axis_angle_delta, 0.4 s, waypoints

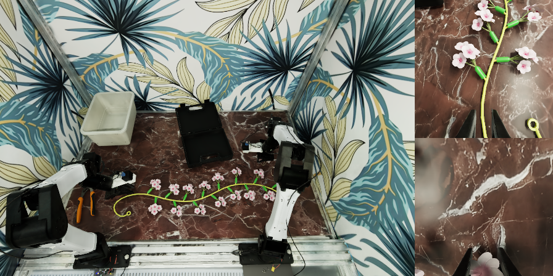R 411 -348 25, 5 19 -98, 99 -13 2, 29. L 240 236 66, 6 -66 -75, -99 -11 1, 19. Camera -99 -74 880, 60 -2 -80, -2 -100 1

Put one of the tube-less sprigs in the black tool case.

right position: 1.6 3.2 6.3; rotation: 0.19 0.13 -0.97 5.7; gripper: 2.4
left position: 0.0 0.0 0.0; gripper: 2.0
